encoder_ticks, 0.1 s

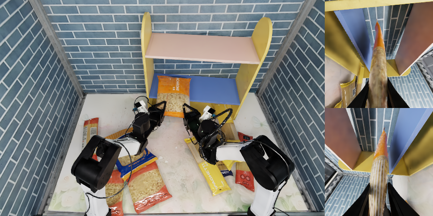R joints 33 107 49 63 11 84, 449 -51 207, 93 37 7, 9 -5 -99, 32. L joints -27 107 53 56 4 -87, 467 48 210, 85 -52 2, -5 -4 100, 26. Camera -114 59 882, 64 0 -77, -1 -100 -1
2423,3262,2603,2761,2174,3005,32,1737,3269,2654,2683,2092,1060,26

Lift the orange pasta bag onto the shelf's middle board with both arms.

2373,3340,2711,2713,2116,3005,0,1761,3377,2795,2640,2121,1042,0
